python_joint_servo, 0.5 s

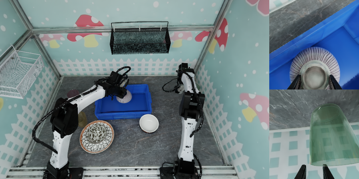R joints -9 145 134 -64 44 -103, 512 -503 107, 7 -71 -70, 100 1 10, 28. L joints -32 123 103 -32 1 1, 477 8 122, 51 -32 -80, -53 -85 0, 41. Camera -127 -69 884, 64 0 -77, -1 -100 0
right.servo_j([-0.158, 2.524, 2.341, -1.125, 0.760, -1.804])
right.gripper.move(0.028)
left.servo_j([-0.564, 2.155, 1.798, -0.557, 0.009, 0.012])
left.gripper.move(0.041)

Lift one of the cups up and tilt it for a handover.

right.servo_j([-0.183, 2.551, 2.330, -1.090, 0.751, -1.841])
left.servo_j([-0.562, 2.195, 1.725, -0.462, 0.012, 0.012])
left.gripper.move(0.000)
